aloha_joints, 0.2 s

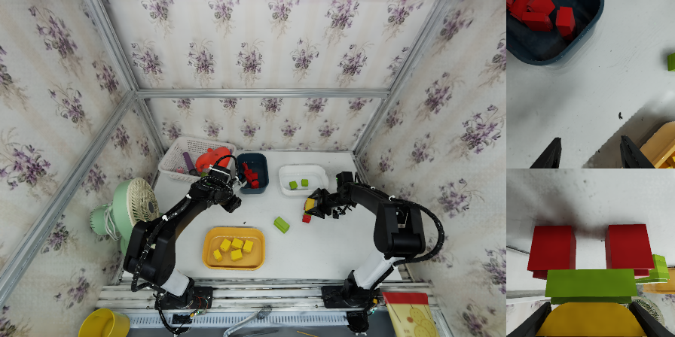R joints -4 102 62 -38 -43 109, 344 -203 75, 19 69 -70, -96 28 1, 69. L joints -22 90 65 -38 13 21, 338 132 127, 35 -36 -86, -71 -70 0, 50. Camera -123 64 889, 64 -1 -77, -1 -100 1
[-0.390, 1.571, 1.142, -0.657, 0.225, 0.370, 0.56, -0.078, 1.782, 1.077, -0.663, -0.750, 1.899, 0.77]

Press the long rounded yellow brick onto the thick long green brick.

[-0.390, 1.572, 1.142, -0.657, 0.225, 0.370, 0.56, -0.074, 1.819, 1.050, -0.668, -0.669, 1.898, 0.30]
